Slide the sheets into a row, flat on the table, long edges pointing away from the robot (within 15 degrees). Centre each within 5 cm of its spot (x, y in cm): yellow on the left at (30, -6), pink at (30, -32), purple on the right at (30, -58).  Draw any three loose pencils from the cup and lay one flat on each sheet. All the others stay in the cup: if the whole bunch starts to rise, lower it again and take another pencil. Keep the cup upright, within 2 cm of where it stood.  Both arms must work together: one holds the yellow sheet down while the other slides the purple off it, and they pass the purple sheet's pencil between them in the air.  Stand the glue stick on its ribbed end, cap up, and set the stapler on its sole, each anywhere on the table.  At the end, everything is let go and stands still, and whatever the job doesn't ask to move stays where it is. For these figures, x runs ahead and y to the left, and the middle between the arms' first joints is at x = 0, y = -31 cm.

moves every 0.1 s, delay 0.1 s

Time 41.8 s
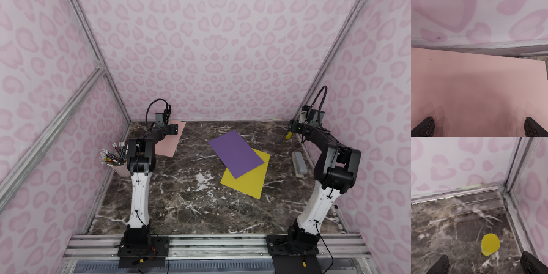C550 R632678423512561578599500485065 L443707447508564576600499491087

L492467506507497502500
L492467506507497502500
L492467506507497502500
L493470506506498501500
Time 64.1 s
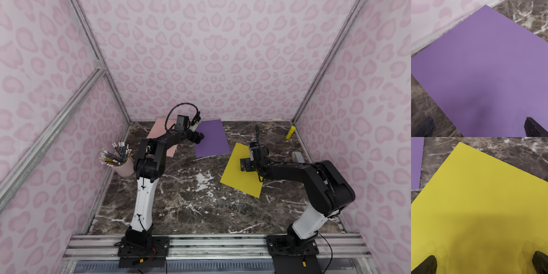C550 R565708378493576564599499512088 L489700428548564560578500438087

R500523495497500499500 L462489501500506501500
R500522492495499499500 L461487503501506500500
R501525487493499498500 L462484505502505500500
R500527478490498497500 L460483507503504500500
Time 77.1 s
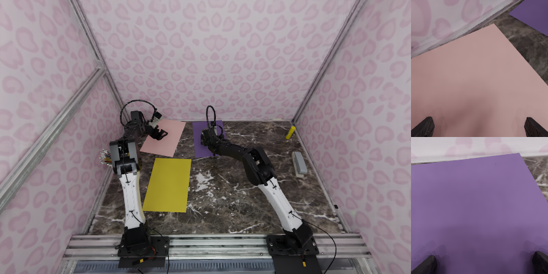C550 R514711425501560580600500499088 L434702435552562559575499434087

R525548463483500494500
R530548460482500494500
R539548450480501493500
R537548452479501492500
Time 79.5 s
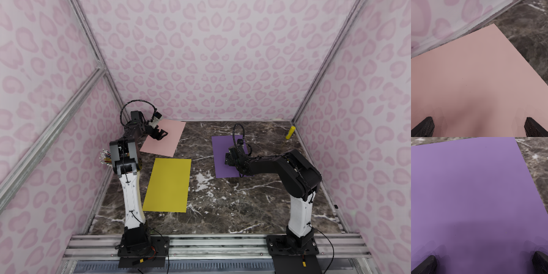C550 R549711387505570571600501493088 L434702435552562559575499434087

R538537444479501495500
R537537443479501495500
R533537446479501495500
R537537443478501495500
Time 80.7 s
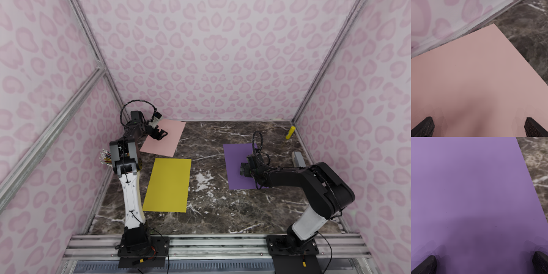C550 R567711369506577564599502489088 L434702435552562559575499434088

R535535435476500496500
R531535438476500496500
R535535433475500496500
R526535441476499496500
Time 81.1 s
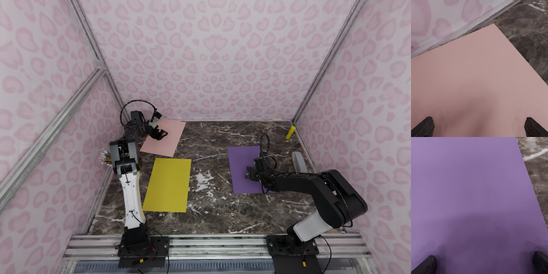C550 R573711364506579561599502488088 L434702435552562559575499434088

R528534438476499496500
R533534433476500497500
R529534437477500497500
R533533432476501498500
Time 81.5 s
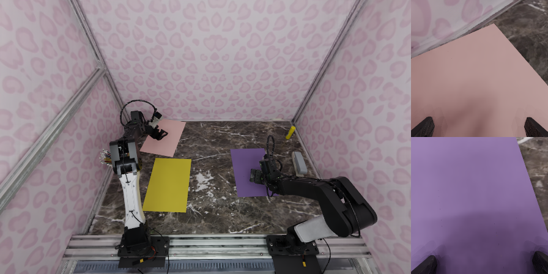C550 R579711358506580559599502487088 L434702435552562559575499434088

R525533438477500498500
R527531438478502498500
R525529441479502498500
R519525447481501499500
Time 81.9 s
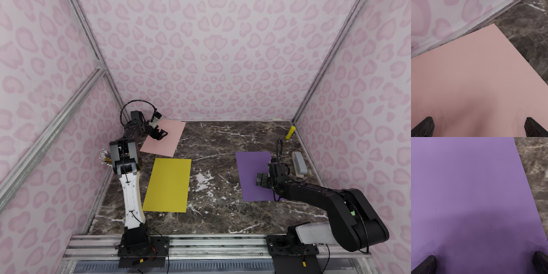C550 R586711353508582557599501484088 L434702435552562559575499434088

R513521454483500499500
R507515457483499499500
R505510460484498499500
R503494468488499499500
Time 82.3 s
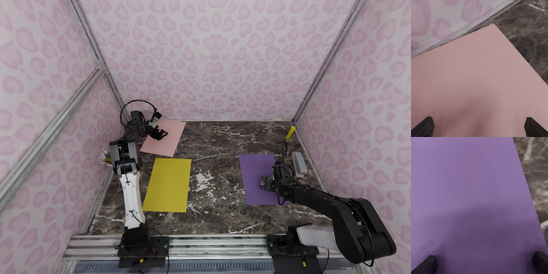C550 R590711347510585552598499482088 L434702435552562559575499434088

R502479478492499500500
R499466493498499501500
R498461502502499502500
R498478498
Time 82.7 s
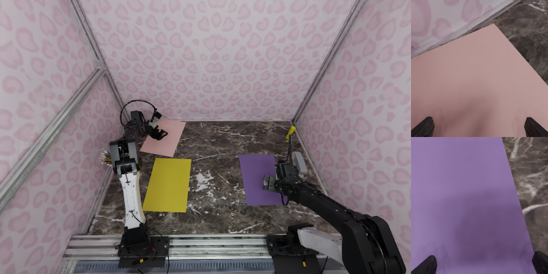C550 R590702344510586550598499482088 L434702435552562559575499434088

R499495491497498501500
R500505488495498500500
R500506489496498500500
R499504492497499501500
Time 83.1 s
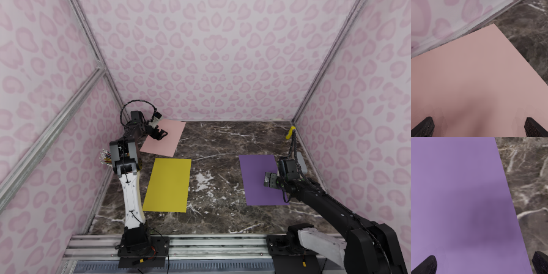C550 R590697345510586551598499482088 L434702435552562559575499434088

R499503493
R499503494
R499503496
R500503497
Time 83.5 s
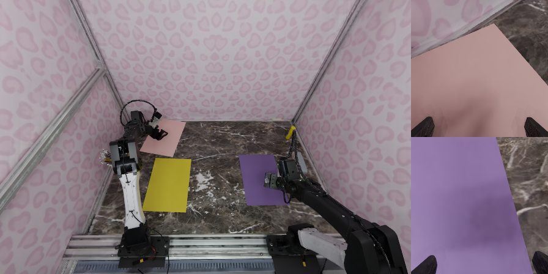C550 R590697344510586550598499482088 L434702435552562559575499434088

R500504497
R500503498
R500502499
hold
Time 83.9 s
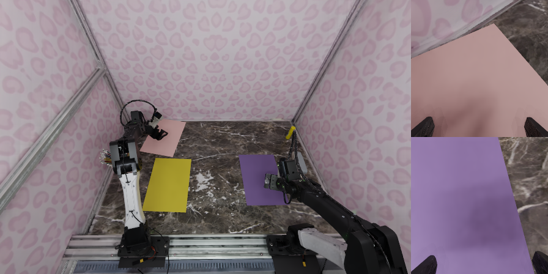C550 R590698343509587549598500483088 L434702435552562559575499434088

hold
L499510499
L499520499
L499532496497500499500
L499545491494500499500
L499551487490498499500
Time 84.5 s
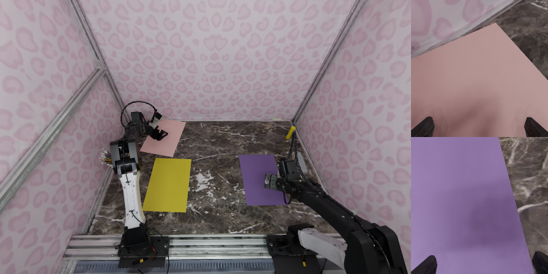C550 R590698343509587549599499483088 L434705436552562559575500434088

L498550486488496500500
L508539488490494501500
L519541484488491501500
L531542480486490501500
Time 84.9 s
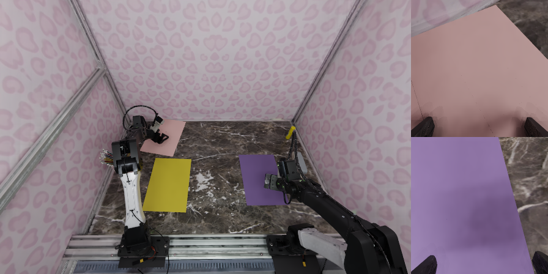C550 R590698343509587549599499483088 L434711436551562560577499436088

L543545476484489502500
L545546475483492503500
L550547473482493502500
L549549471482493503500
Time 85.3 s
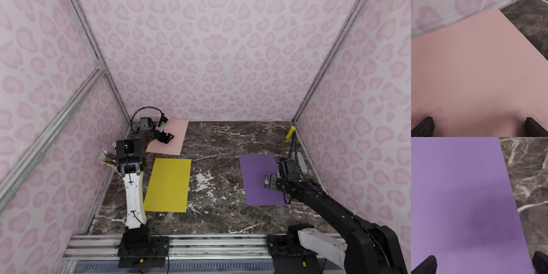C550 R590698343509587549599499483088 L443710436546561564581500442088

L548550468481493503500
L550551467481493503500
L552551467481494503500
L537552467481495503500
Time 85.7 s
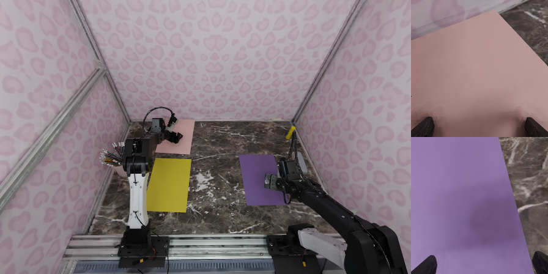C550 R590698343509587549599499483088 L457710437542561567584500447088

L534552466480495504500
L535553466480495505500
L542554466480495505500
L536553465481497505500
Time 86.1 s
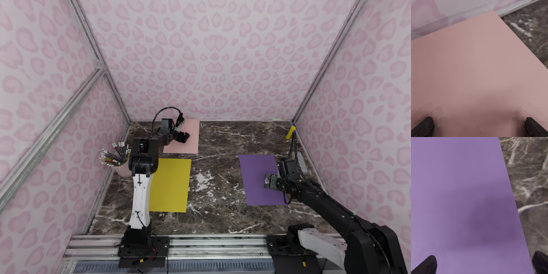C550 R590698343509587549599499483088 L467710438538561569587500451088

L536554465481498505500
L535555467482497505500
L539556468482496506500
L532556468482497506500
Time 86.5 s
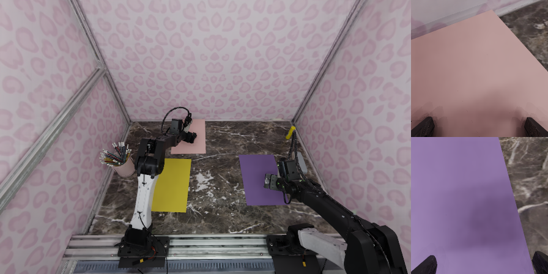C550 R590698343509587549599499483088 L478710437536562570589500454088

L532557469482498506500
L531557468483497506500
L535557467484496507500
L528557466483497507500
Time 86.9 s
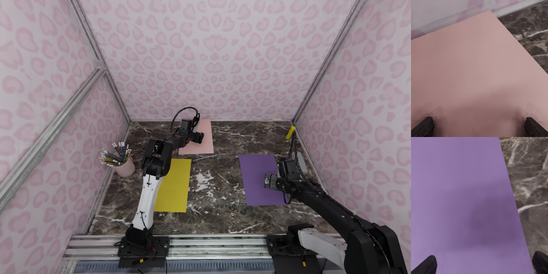C550 R590698343509587549599499483088 L489710437534562571590500457088

L530557466484498507500
L530556463484498507500
L533556459484497508500
L525556460484499508500
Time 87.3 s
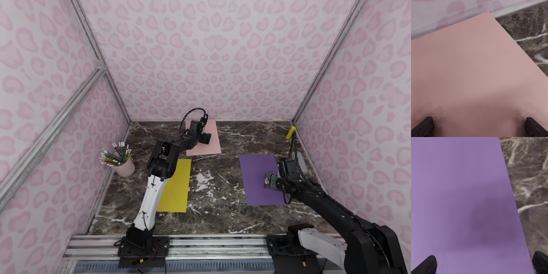C550 R590698343509587549599499483088 L500710435531561573592500460088

L527555459485500508500
L523554453485499509500
L524554446485498509500
L517554449484500509500
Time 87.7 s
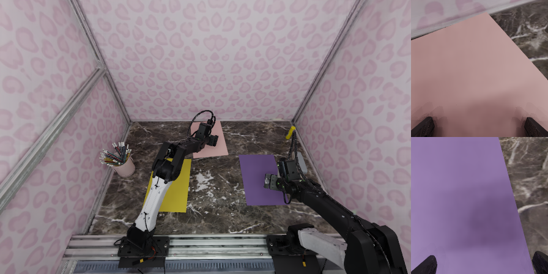C550 R590698343509587549599499483088 L510710431529560575593501463088

L518552445483501509500
L509552451482502510500
L506551441482502511500
L503552445482503511500
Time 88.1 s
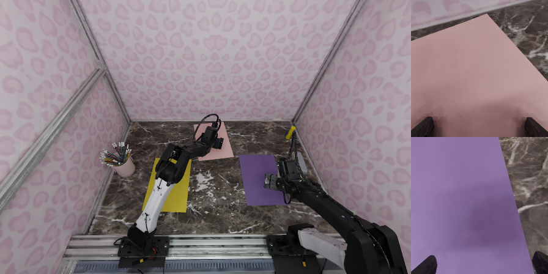C550 R590698343509587549599499483088 L516710427528558577594500466088

L499551450481503511500
L501551445481502511500
L497551449481502511500
L500550438481502512500
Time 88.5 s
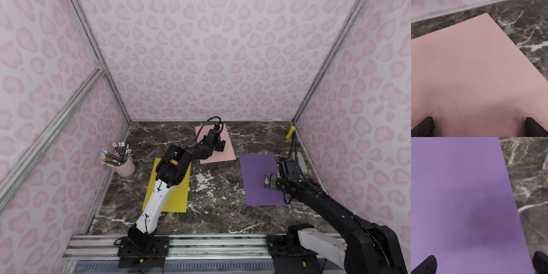C550 R590698343509587549599499483088 L519710421527558576594500466088

L498550446482503512500
L496550437481502512500
L493549445482502512500
L491549436481502513500
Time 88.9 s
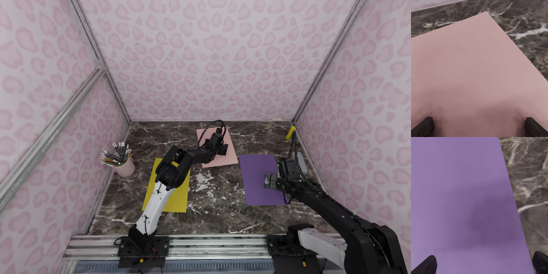C550 R590698343509587549599499483088 L522710414527559576594500467088

L490549445482502512500
L489548438481501513500
L488548447482501513500
L486547438481501513500
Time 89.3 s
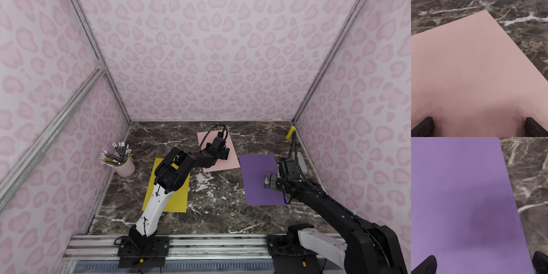C550 R590698343509587549599499483088 L523710407526560575595500468088

L485547445482501513500
L484547436481501513500
L483546446482501513500
L482546439482501513500
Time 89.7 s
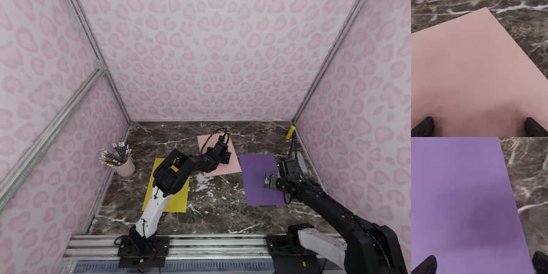C550 R590698343509587549599499483088 L524710399525562575595499469088

L480545433482500514500
L480545439482500514500
L479544434482500514500
L478544447483500513500
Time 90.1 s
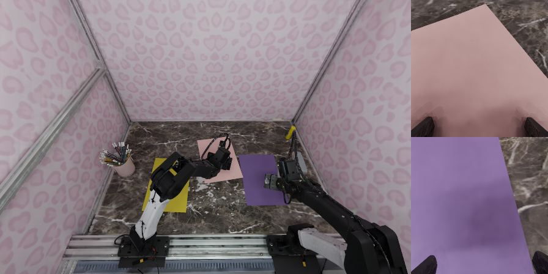C550 R590698343509587549599499483088 L525710390524563574595499469088

L476543440482500514500
L475542434482500514500
L475542440482500514500
L474542435482500514500
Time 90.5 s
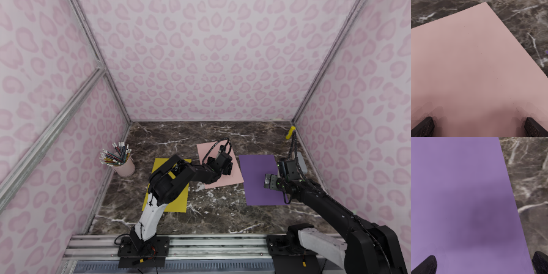C550 R590698343509587549599499483088 L524710382523565573596499470088

L473541435483499514500
L472541442483499514500
L473540438483499515500
L472539435483499515500
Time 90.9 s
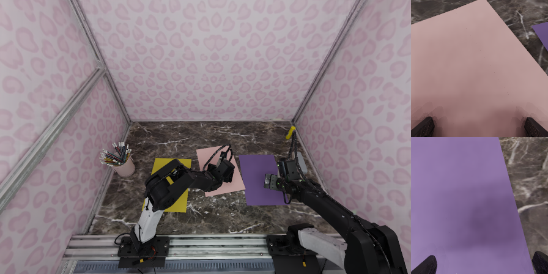C550 R590698343509587549599499483088 L525710372522566572596499472088

L471539440484499515500
L471539438483500515500
L471538437484499515500
L470538444484500515500
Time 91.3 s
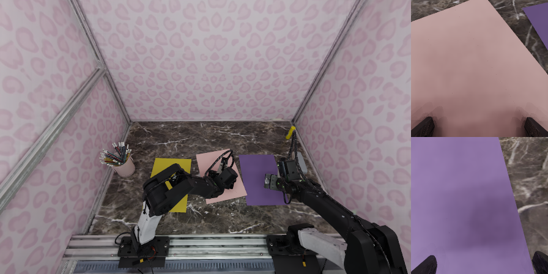C550 R590698343509587549599499483088 L525710362521567571596499473088

L471537438484500516500
L470537439485500516500
L469537446485501515500
L473535442486503515500
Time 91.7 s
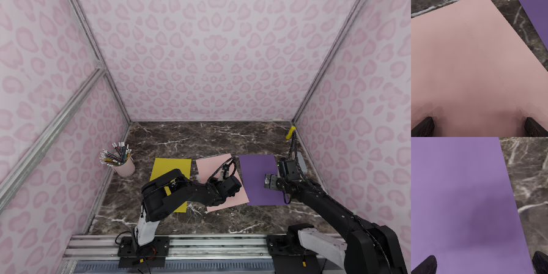C550 R590698343509587549599499483088 L526710352520569570597499474088

L476533440486505515500
L477533443487505515500
L477529455488505514500
L475524470489503512500
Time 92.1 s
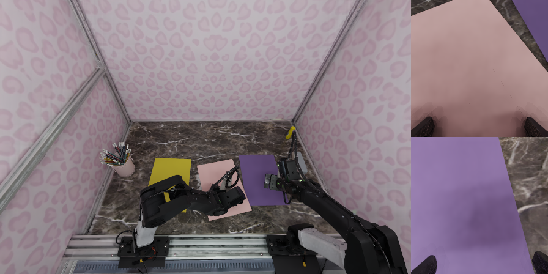C550 R590698343509587549599499483088 L528710342521569569596499471088

L474517477491503511500
L474511479492503511500
L474499480492502511500
L476488484494502510500
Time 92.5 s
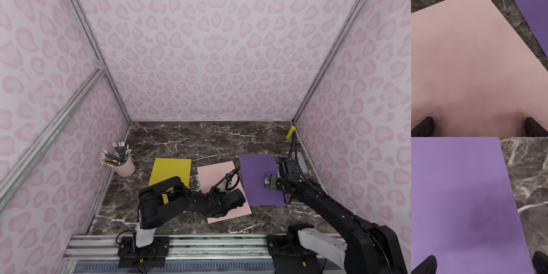C550 R590698343509587549599499483088 L527710339521572567595500470088

L484471489496501506500
L495454496500501500500
L501459499
L500472499
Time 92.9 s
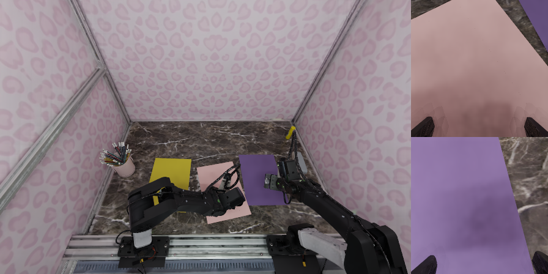C550 R590698343509587549599499483088 L525703337520575563595502468088

L494490497
L491498496499500504500
L493497497500500503500
L494496497
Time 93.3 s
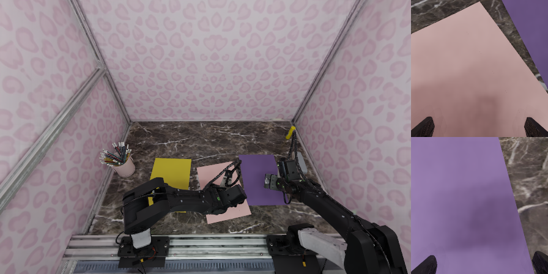C550 R590698343509587549599499483088 L525700337521574564595501468088

L496495498
L497495499
L498495501
L498498502
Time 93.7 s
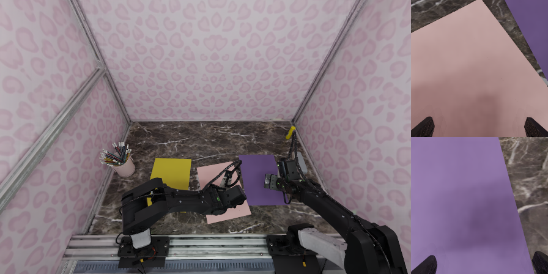C550 R590698343509587549599499483088 L525699336520575563595502468088

L498500502
L498500502
L498500501
hold
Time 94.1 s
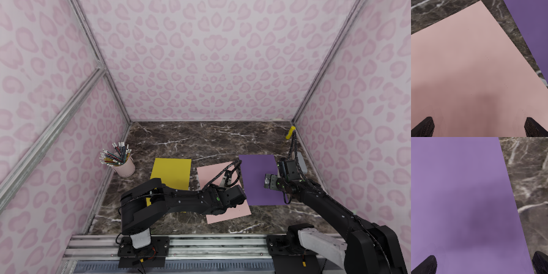C550 R590698343509587549599499483088 L524698336520575563595502468088

hold
hold
hold
L501501511500511500500
L502502522499523499500
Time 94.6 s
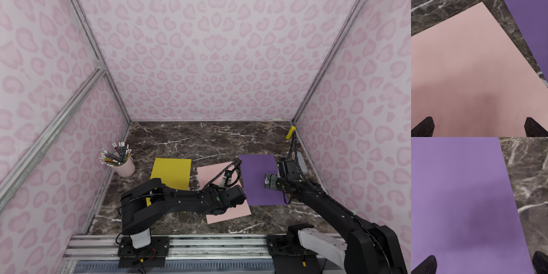C550 R590698343509587549599499483088 L524698336520574564595503467088

L502506525500530498500
L507508522501534497500
L515507509502529496500
L520503501501523495500
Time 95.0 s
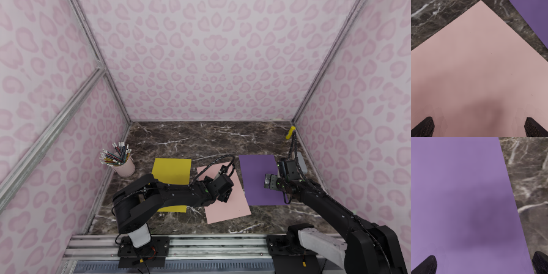C550 R590698343509587549599499483088 L519702344530576558586504450088

L520497499501515495500
L515497499501509495500
L510499501500506496500
L508499501500504496500
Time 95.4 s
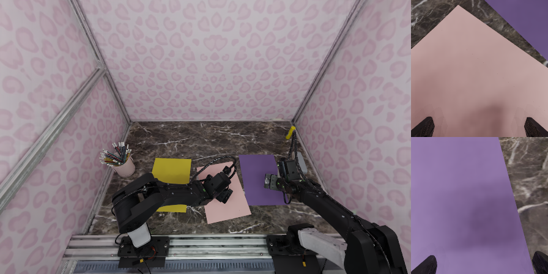C550 R590698343509587549599499483088 L523702343538575554579504439088

L507500501500503497500
L505501501500502498500
L503502500
L501503500
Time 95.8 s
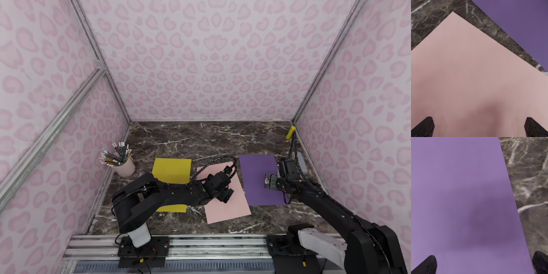C550 R590698343509587549599499483088 L524701344542574553577502437088

L500504500
L499504500
L499504500
L499502500
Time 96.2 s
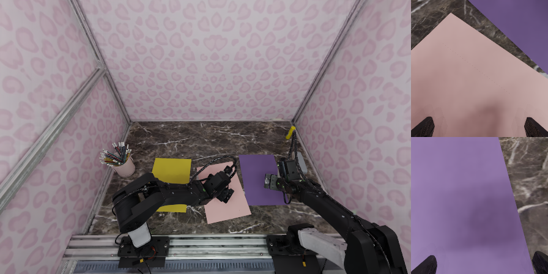C550 R590698343509587549599499483088 L525702344543574553577501436088

hold
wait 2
L499510500
L500520500
L498529499499500501500
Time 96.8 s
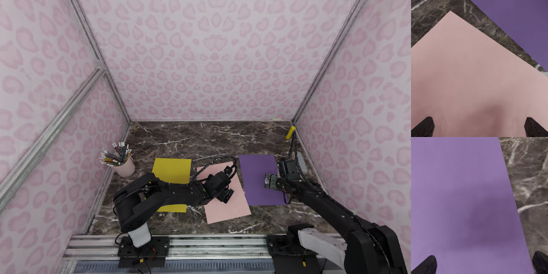C550 R590698343509587549599499483088 L525704344542574552577502436088

L497532498498500501500
L499527495498504502500
L500526491496508503500
L495528491494514506500
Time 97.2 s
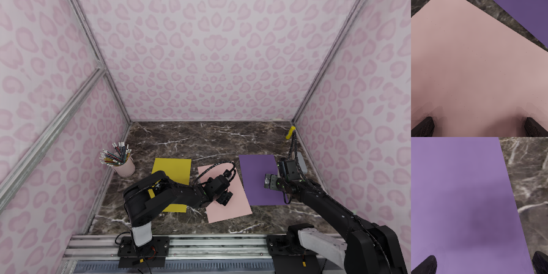C550 R590698343509587549599499483088 L525711344543574552577501436088

L491530491493519508500
L482533496492523510500
L474535500491525511500
L462536505491520511500
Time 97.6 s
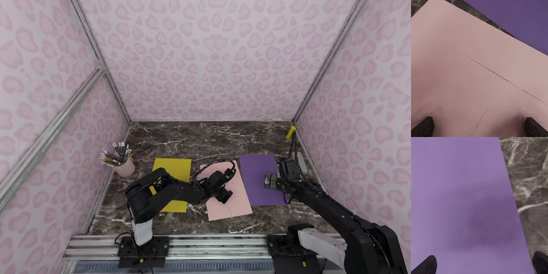C550 R590698343509587549599499483088 L527711347553572545566499425088

L453535508490515512500
L459535498490510512500
L467532490490507512500
L474529484491504512500
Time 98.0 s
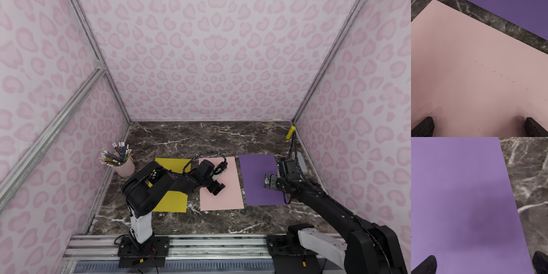C550 R590698343509587549599499483088 L521711355559570539555499417088

L478523485492502510500
L481517486493501509500
L480511485493501509500
L480505483492500510500
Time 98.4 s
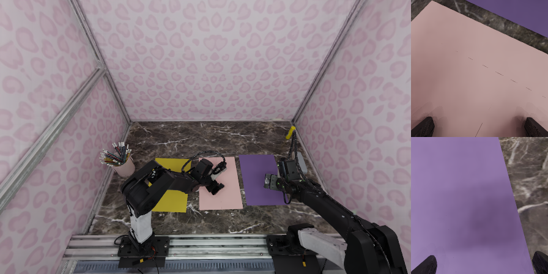C550 R590698343509587549599499483088 L520711355560570537553500415088

L483487486494500508500
L490469491497500505500
L496461497500500501500
L503456505503500498500
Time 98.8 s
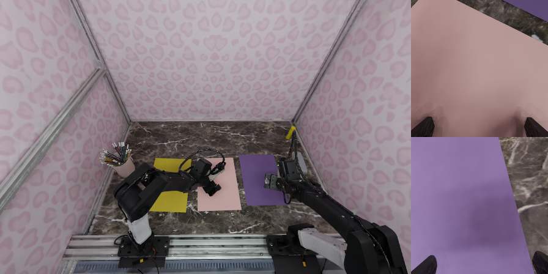C550 R590698343509587549599499483088 L516708352555576534553499416088

L504469505503500498500
L501482502
L500490500
L500489501
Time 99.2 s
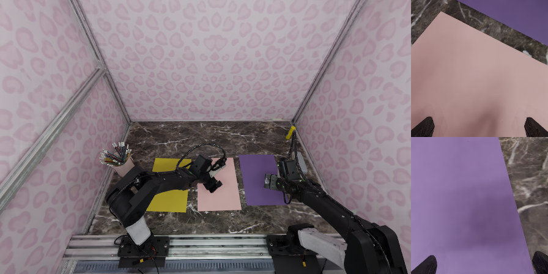C550 R590698343509587549599499483088 L517701353556575535554500416088

L501488502
L502488502
L502487503
L503489503
